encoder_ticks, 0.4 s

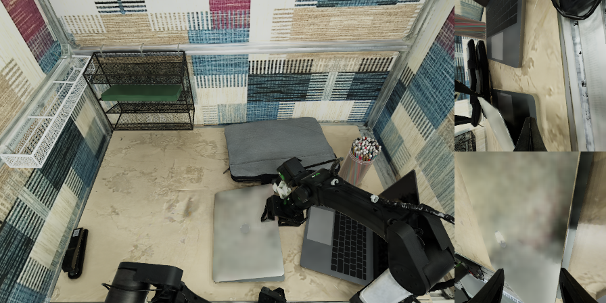R joints 30 91 63 -47 -22 35, 252 -83 90, 0 45 -90, -4 -89 -44, 57. L joints -100 104 51 -7 -48 24, 58 -85 52, 67 -46 -58, -60 12 -79, 0. Camera -124 40 876, 64 1 -77, -1 -100 -3
2395,3084,2764,1514,1795,2447,57,906,3227,2627,1969,1496,2320,0

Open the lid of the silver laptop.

2388,3061,2771,1501,1770,2447,56,906,3227,2627,1969,1496,2320,0
